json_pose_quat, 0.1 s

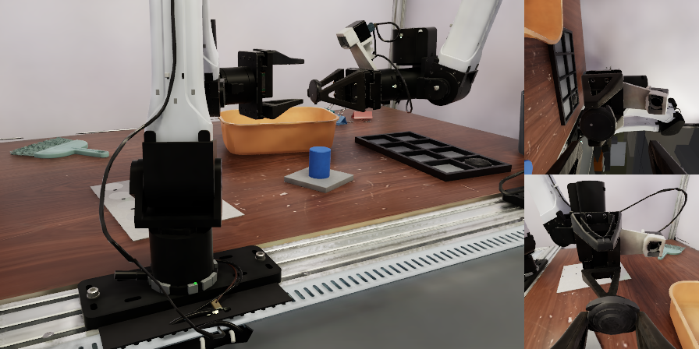R 275 -26 138, 15 99 -7, 99 -15 -5, 40. L 277 25 160, 7 -100 -1, 2 0 100, 59. Camera -429 419 266, 86 -41 -32, -43 -90 0
{"right": {"position": [0.275, -0.026, 0.138], "rotation": [0.459, -0.563, -0.464, -0.507], "gripper": 0.040}, "left": {"position": [0.277, 0.025, 0.160], "rotation": [0.705, 0.708, 0.030, 0.018], "gripper": 0.059}}

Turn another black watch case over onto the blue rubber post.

{"right": {"position": [0.276, -0.019, 0.159], "rotation": [0.462, -0.523, -0.479, -0.532], "gripper": 0.033}, "left": {"rotation": [0.705, 0.709, 0.029, 0.017], "gripper": 0.060}}
